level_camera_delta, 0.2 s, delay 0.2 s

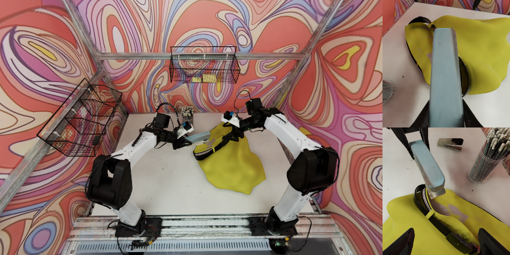R 178 582 453, -73 66 16, 19 -2 98, 80. L -16 622 422, 80 57 19, 25 -2 -97, 34. Camera 795, 0 77 64, 100 0 0

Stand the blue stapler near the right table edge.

R481490478497480510499 L510475496503520493466
